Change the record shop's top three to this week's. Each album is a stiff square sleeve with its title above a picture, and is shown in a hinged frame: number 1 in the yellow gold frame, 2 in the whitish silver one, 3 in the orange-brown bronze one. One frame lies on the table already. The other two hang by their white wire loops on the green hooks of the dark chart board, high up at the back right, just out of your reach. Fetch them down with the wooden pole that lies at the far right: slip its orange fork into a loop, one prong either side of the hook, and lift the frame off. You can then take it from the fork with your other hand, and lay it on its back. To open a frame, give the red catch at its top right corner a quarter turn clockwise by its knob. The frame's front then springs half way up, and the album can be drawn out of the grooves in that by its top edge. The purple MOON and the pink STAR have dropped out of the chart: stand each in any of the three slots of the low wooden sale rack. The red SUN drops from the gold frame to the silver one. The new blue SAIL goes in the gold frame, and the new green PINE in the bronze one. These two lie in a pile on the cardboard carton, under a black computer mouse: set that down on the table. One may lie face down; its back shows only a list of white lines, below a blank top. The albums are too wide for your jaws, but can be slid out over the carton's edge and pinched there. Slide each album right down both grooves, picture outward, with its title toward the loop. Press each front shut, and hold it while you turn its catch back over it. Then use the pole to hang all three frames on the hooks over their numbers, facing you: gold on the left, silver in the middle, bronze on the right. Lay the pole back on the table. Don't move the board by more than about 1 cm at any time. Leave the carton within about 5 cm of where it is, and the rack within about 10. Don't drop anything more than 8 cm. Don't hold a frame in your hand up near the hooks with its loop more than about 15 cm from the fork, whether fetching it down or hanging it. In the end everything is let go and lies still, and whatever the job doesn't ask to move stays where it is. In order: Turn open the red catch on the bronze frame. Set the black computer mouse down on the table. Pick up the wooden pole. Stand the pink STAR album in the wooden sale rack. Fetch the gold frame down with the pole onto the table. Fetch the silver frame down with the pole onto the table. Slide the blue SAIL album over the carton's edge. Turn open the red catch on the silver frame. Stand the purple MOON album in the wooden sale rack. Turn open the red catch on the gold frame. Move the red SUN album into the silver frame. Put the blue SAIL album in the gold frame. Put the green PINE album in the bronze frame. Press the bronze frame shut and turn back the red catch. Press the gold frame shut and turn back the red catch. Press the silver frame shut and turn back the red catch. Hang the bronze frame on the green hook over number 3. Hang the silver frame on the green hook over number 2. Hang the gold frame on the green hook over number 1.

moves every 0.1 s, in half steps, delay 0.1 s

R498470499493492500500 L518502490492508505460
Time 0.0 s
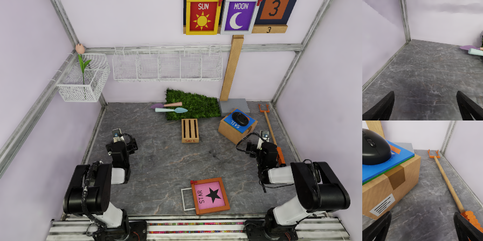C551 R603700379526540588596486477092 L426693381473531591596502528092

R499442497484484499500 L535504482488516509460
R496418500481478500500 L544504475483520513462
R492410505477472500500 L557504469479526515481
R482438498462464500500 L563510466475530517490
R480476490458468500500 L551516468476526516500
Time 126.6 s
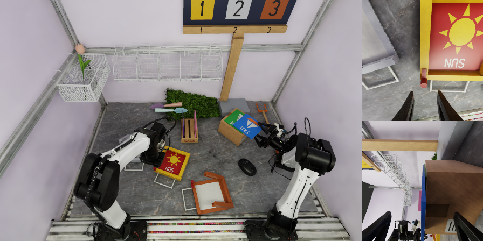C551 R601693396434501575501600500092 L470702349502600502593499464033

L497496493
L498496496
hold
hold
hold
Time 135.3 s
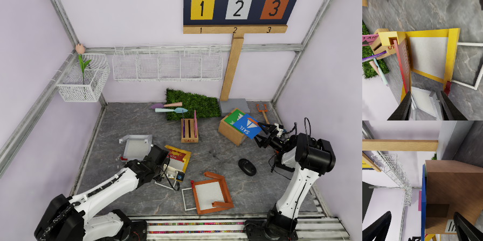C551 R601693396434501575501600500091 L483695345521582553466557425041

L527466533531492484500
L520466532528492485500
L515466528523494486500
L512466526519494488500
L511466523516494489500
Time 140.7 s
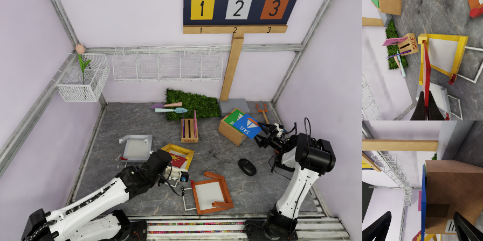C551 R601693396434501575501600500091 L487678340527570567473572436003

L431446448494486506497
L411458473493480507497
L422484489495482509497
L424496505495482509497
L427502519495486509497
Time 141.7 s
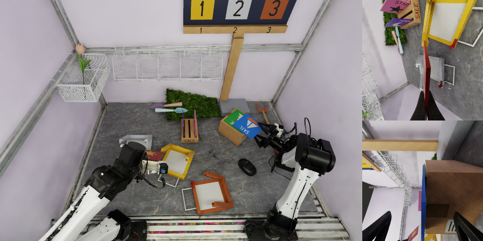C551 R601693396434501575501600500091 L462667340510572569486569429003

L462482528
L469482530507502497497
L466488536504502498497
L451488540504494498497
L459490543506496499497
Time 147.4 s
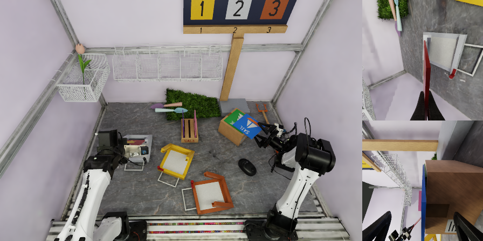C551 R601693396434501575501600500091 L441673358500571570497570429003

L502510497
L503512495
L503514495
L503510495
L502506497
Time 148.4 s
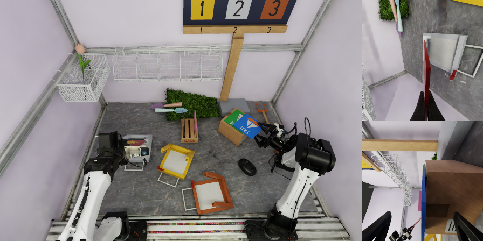C551 R601693396434501575501600500091 L441674357501570571497571430003

L500508500496500500497
L499514502493500500497
L501520503491500499497
L501524503490500501497
L499518502491500499497
L501520503494500499497
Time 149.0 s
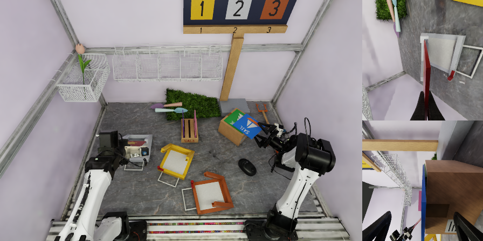C551 R601693396434501575501600500091 L441675358501572570497570428003

L501520506
L504518509502500501497
L505514515507500500497
L504510512506500501497
L502504508
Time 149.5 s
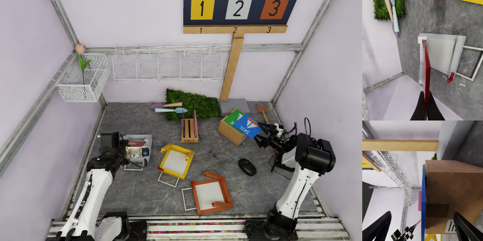C551 R601693396434501575501600500091 L441679359501571570497570429003

L502500504
hold
hold
hold
hold
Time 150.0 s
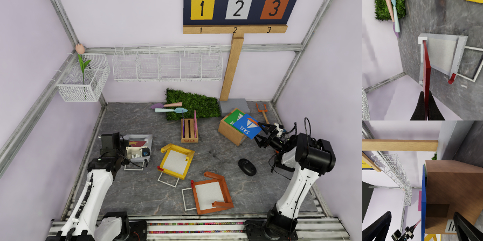C551 R601693396434501575501600500091 L441679360501571571497571429003

hold
hold
hold
L497504508
L497510512502502501497
L497516520
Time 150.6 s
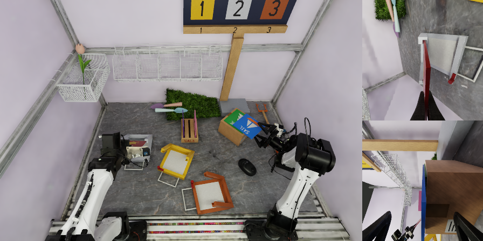C551 R601693396434501575501600500091 L441679360501571571497571429003

L499518521
L500520523
L500520523
L500524526
L502524527
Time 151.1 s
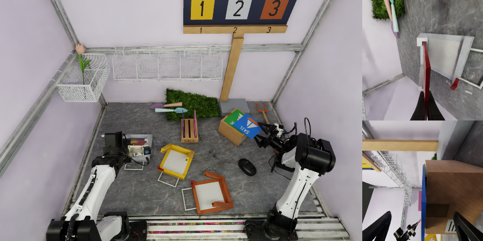C551 R601693396434501575501600500091 L441684364501570571497571430003

L500528531
L500530531
L501532533
L501534533
L501536533
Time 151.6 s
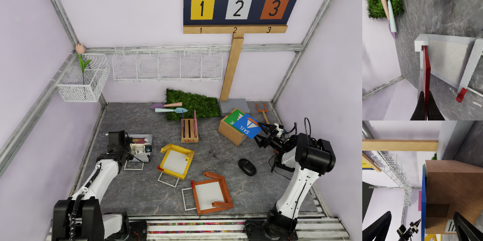C551 R601693396434501575501600500091 L441690371501570571497571430003

L503532530
L501524522
L501520517
L500518514
L502518513
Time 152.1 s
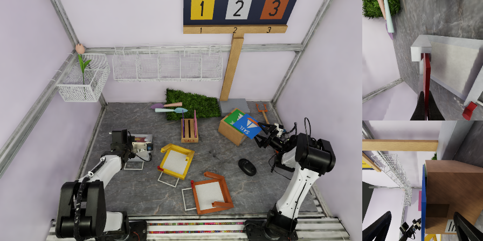C551 R601693396434501575501600500091 L441695376501570572496571430003

L501516510
L500516507
L499518509
L499520509
L501516506
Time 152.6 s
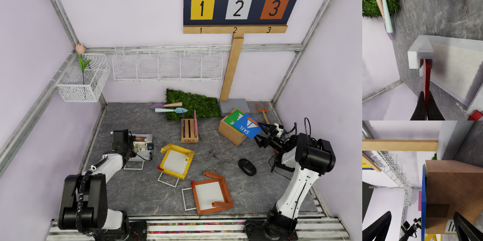C551 R601693396434501575501600500091 L441698378501569572496572431003

L500512500
L501508498
L499508497
L499508497
L499508497
L499508497
L500506496
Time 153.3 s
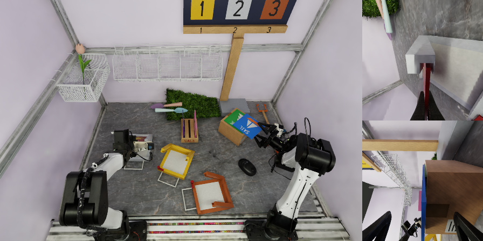C551 R601693396434501575501600500091 L441699379501569572496572431003

L500506496
L500504496
L500504496
L500504496
L500504496
L500504496
L500504496
L499504497
L499504497
L499504497
R500502500499500502460 L499504497498500499540
R500502500500500500460 L499504497498500499540
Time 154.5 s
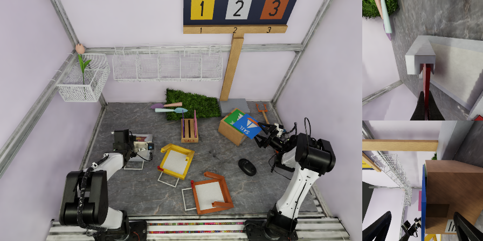C551 R601693396434501575501600500082 L441699379501570572496572431010

R500502500500500500460 L501502498498500499540
R500500500500500500460 L502496504501500498519
R500502500500500500460 L501494506503500499511
R500500500500500500478 L501494506
L501494506
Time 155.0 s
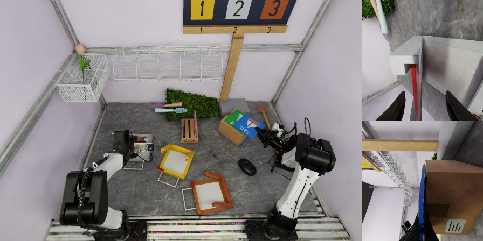C551 R601693396434501575501600500003 L441700378501571570495570429059

L501494506
L501494506
L500494504
R496476495497498501497 L500476488
R490452489 L501458468
R475430475491494499497 L517440449503500495500
R460418461489492498497 L536434435501502491500
R448436451485490498497 L554450435498502485500
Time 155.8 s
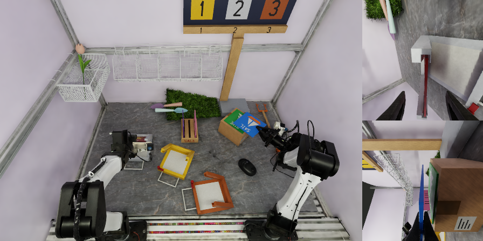C551 R600685394434502575501600499003 L442692375502567574495574433059

R436462444478486498497 L563470436494502482500
R433486445471484501497 L560482441492500483500
R432492443469484500497 L556482443492498483500
R428492441469484500497 L554476447494496482500
R425494439469484500497 L555472449496496483500
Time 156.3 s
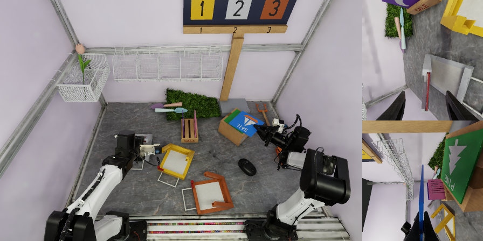C551 R589673385429509569505600492003 L457683366514565575499575434059

R424494441469486500497 L554466451497496482500
R424498444468488499497 L552462454499494483500
R426500445468488499497 L551456459499494483500
R426500449468488499497 L551448463502492482500
R425496454469488497497 L550444465504492482500
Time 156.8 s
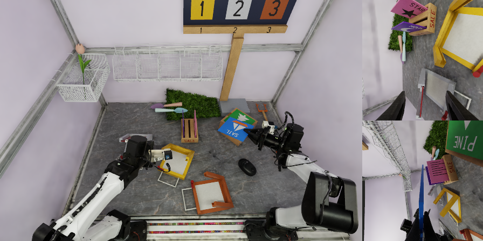C551 R573668374421519559507597478003 L472677357524564573504575433059

R425490458472488497497 L550444465504492482500
R424484463474490496497 L548444464504492482500
R422484466474490496497 L549442467505490480500
R423484469472490497497 L548442468505490480500
R423486473472492497497 L545440469505490480500
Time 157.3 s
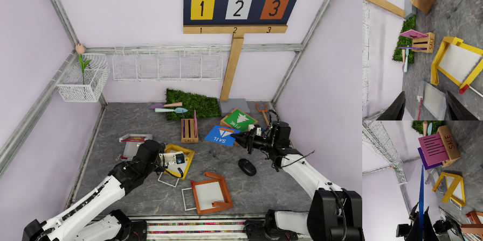C551 R556667366416529546512593465004 L487669348534560572509575434059

R421488475472492497497 L546438472505490480500
R422490478472492497497 L546442472505490480500
R421492484473492495497 L538456484505488484500
R421500491473494495497 L528468496504488486500
R425506491473494495497 L521474508505488489500
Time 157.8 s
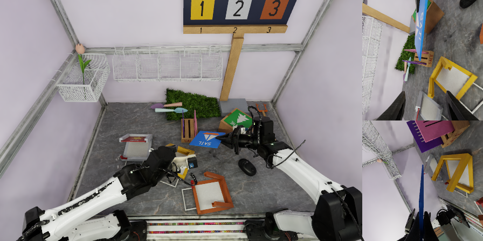C551 R538664361412536532518587454004 L499662341542555573515575435059

R449506494479498496497 L513472510505490489500
R458502500480498497497 L508466510507492488500
R463500503485498498497 L501464510507492488500
R458500502487498499497 L499466509508492491500
R463500498488498497497 L499468509507494493500
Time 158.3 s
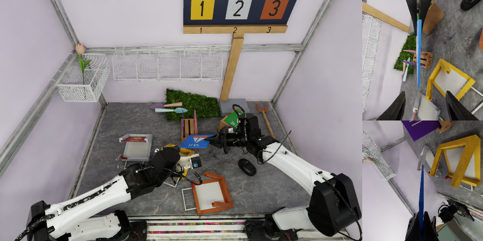C551 R527665360412541523522581445004 L502662341541555573518574435059

R471500498489498498497 L500468507507494493500
R476496501491498499497 L499474506506496494500
R480498502491498499497 L498484503505496496500
R478498501492498497497 L497494501
R478496501494498499497 L498496499
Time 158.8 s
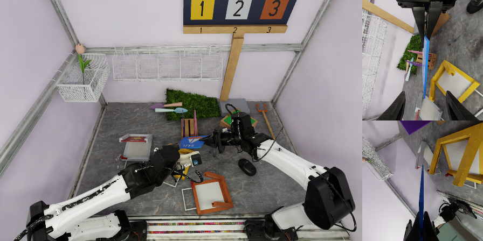C551 R521666360411542519524578442003 L502659342540552576521575437059

R479496499494498499497
R487498499
R491498499
R494496499
R496496500
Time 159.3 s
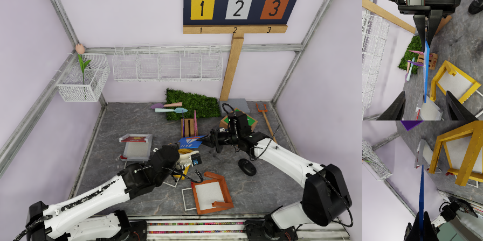C551 R519666360411543518525576441003 L502658342540551576522575438059

R496496500
R496498500
hold
hold
hold
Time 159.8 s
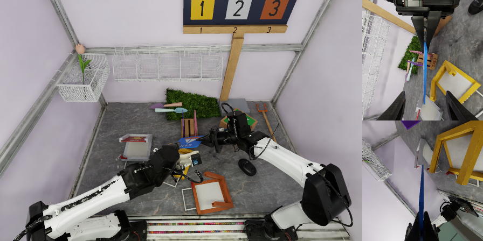C551 R518666360411543517525576440003 L502658342540551576522575438059

hold
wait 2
L505510510
L509516520
L513522529
L514530530
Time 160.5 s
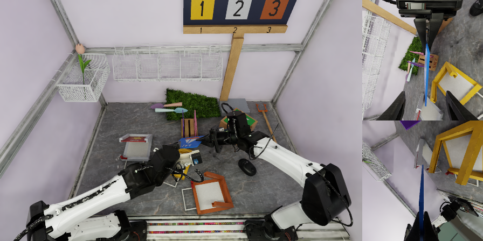C551 R518666360412543517525575439003 L502658344540550577524576439059

L511524523500504504500
L512520519501506503500
L510516518
L512520519
L512522519500504504500
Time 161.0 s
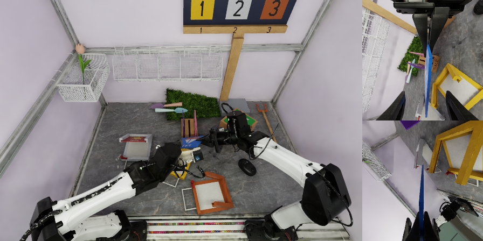C551 R518666360412543517525575439003 L504660348541549577524576439059

L510522518499502506500
L510522518
L507518516
L504512512
L502508508
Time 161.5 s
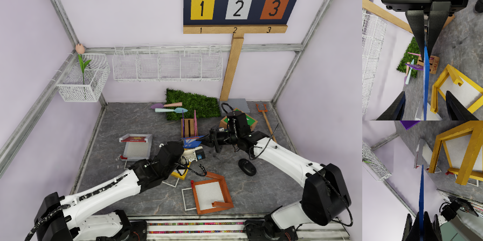C551 R518666360412543517525575439003 L506663350540550577523576439059

L501508506
L501508506
L501510506
L501510506
L501506503
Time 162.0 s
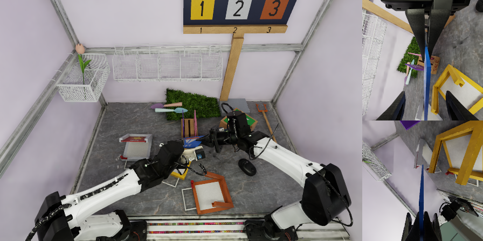C551 R518666360412543517525575439003 L506663351540550577522576439059

hold
hold
L500500500500500500460
L500500500501500498460
L500500500501500498460
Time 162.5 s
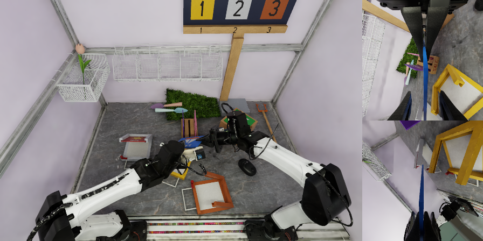C551 R518666360412543517525575439004 L506664351540551576521576438030

L499500502500500500479
L498502499500500500494
L498504499
hold
hold
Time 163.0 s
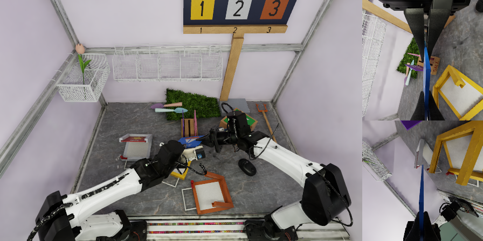C551 R518666360412543518525576440003 L506664351541550577522576439003

hold
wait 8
R501500498499500502540
R501500498499500502540
R501500498500500500540
R500500500500500500540 L502492501
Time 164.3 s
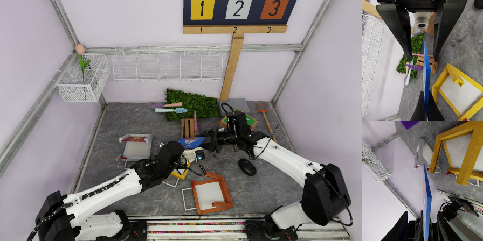C551 R518666360412543517525575439045 L506665351540551576520576438003

R500500500500500500540 L502490501
R500500500500500500522 L502490501
R500500500500500500506 L502490501
L502490501
L502490501
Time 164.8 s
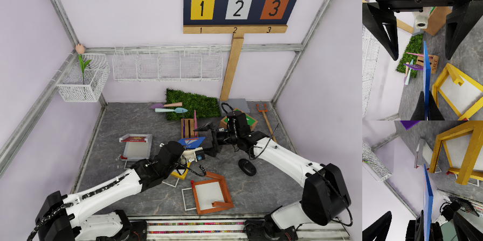C551 R518666360411543517525575439090 L506665351540551576520576438003

L502490501
L502492501
R528486494 L502492501
R554474489 L502492501
R566466484 L502494501
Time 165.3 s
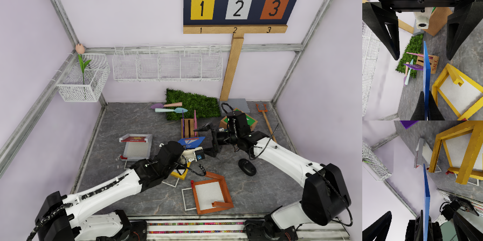C551 R519666360411543517525575438090 L506665351540551576521576438003

R578462485505498496500 L502494501
R580466484504496493500
R569476484503496492500
R568498497500498486500
R566514511499498478500
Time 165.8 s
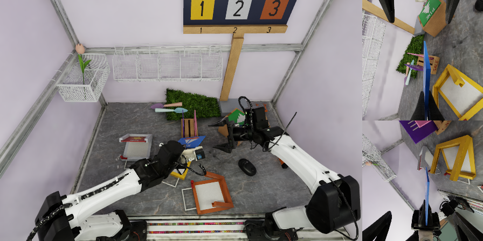C551 R535659362413544521524576440090 L506664351541550576521576439003

R570524527500500474500
R574540536499502471500 L493502493499504506497
R574550536497502467500 L482502487497506512497
R576552537498502466500 L475502480497508520497
R556538523498502473500 L479502485498506518497
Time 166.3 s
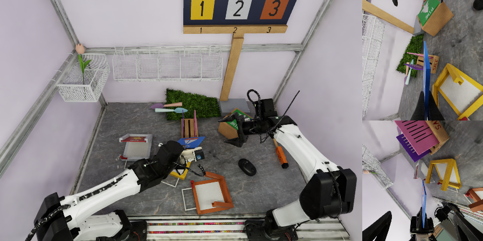C551 R547661370420555524532574441090 L505663350540551576520576438003

R557540521498502473500 L472508480497508524497
R561540526498504473500 L465514473495512530497
R575542542498506468500 L457514466495514535497
R561538531498504473500 L466512474495510527497
R560538528496504472500 L465514473494512529497
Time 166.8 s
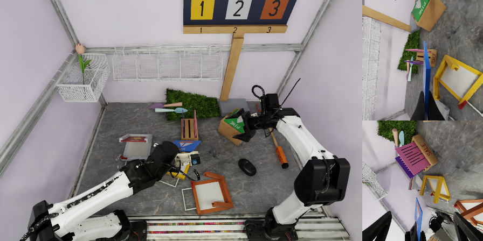C551 R559666378429565528540570441090 L499662346538556573508577437003

R563538527496504472500 L463520472493512534497
R576542540497506467500 L456518465493514538497
R563538527495504474500 L465516473494512529497
R562540525495504474500 L466518474494512529497
R566540527496504472500 L467522477494512529497
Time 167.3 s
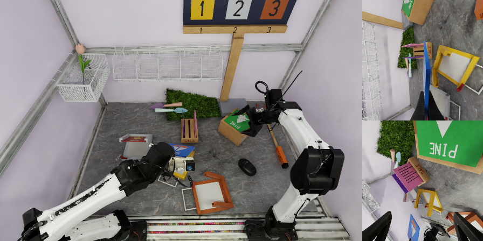C551 R569670387440573532547565441090 L493661341534563570493576435003

R577542538497506467500 L464522475494512532497
R563536527495506474500 L472518480496508526497
R561540526494506472500 L475522487495508523497
R566542527494506472500 L479528492495508523497
R572546535495506471500 L480530495496508521497
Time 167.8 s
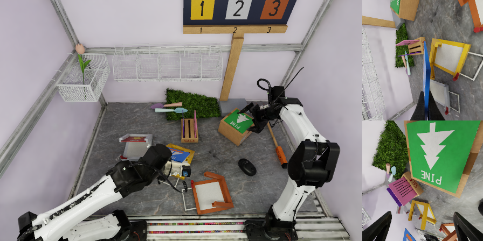C551 R579674395451580536554560440090 L489663338530568567481573435003

R568558530494506472500 L485536502496506518497
R556562523493504477500 L490542508496504514497
R545556518495504481500 L494548510496504514497
R534540514498502485500 L499546506495504511497
R525538509498502487500 L501536506496504510497
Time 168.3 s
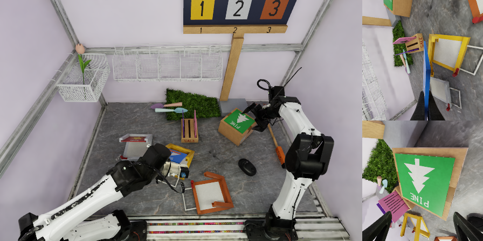C551 R588682401461585536558553438090 L487666339527570567476572435003

R520540503496502491500 L501528503496504507497
R514546500495502492500 L501526503496502507497
R512550496493500493500 L500528500496502507497
R512550496493500493500 L500526500496502507497
R510548495491500495500 L498522499497502505497
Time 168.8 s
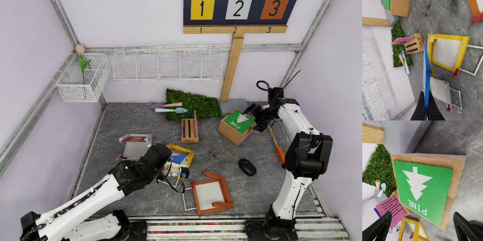C551 R589685403464585538559553439090 L487668339526570566474571435003

R511548493491500495500 L500514500
R510546492491500495500 L500506500
R510540492491500495500
R510536492491500495500
R511532490491502495500
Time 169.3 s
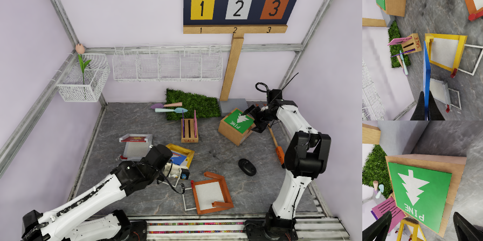C551 R589688404464585538559553439090 L487670339526571565472570434003

R509530489491502495500
R509530489491500495500
R510530487491500495500
R507526488493500496500
R506520490495500497500
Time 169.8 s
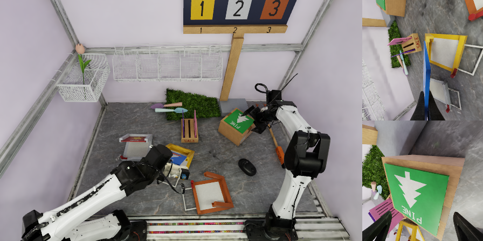C551 R590690403465586537560551438090 L487670339526571565472570434003

R505508496
hold
hold
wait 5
R499516502 L500508500498500503497
R499536502499500502500 L502514501497500505497
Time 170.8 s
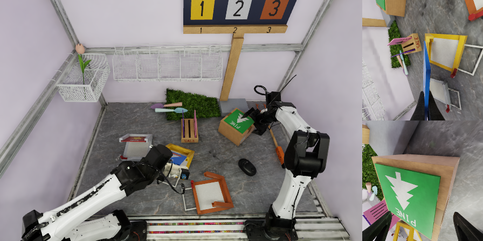C551 R591692402466587536560549437090 L487670339526571565472570434003

R497550501 L503520502496500507497
R497556501 L503522502495500509497
R500544500 L503520502496500507497
R502530501 L503518502494500506497
R509524489 L503518502494500506497
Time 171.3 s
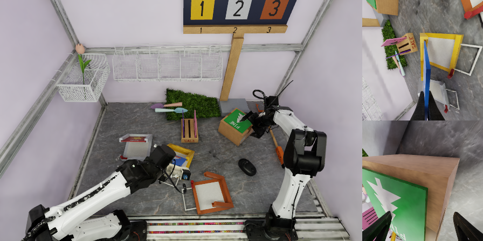C551 R590699402465587536560550437090 L488674339522575562469566432003

R515524476 L503518502494500506497
R521522466493502496500 L501516506498500503497
R528520459490504494500 L500516507501500498497
R528520459488504493500 L500512504
R530518455488504493500 L500510504506502494497
